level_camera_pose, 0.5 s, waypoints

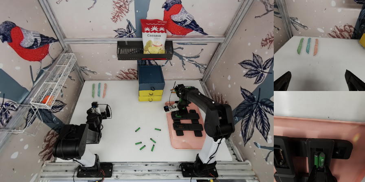R 293 807 457, 1 100 -1, -4 1 100, 16. L -266 760 487, -6 18 98, 100 -2 7, 95. Camera 880, -1 77 64, 100 1 0
R573702364501600499496501600016 L434690372494518598600498507095

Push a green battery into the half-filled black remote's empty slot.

R573701365501600499497501600014
